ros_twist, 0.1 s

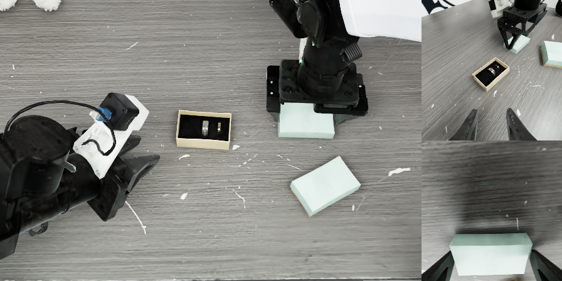R 291 -141 22, -1 -1 -100, -5 -100 1, 90. L 195 92 89, 59 -64 -49, -74 -67 0, 32. Camera -122 14 733, 46 -2 -89, 0 -100 2

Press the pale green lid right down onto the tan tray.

right_twist: {linear: {x: 0.012, y: -0.001, z: 0.003}, angular: {x: -0.01, y: -0.06, z: 0.00}}
right_gripper: {position: 0.091}
left_twist: {linear: {x: 0.000, y: 0.000, z: 0.000}, angular: {x: 0.00, y: 0.00, z: 0.00}}
left_gripper: {position: 0.032}
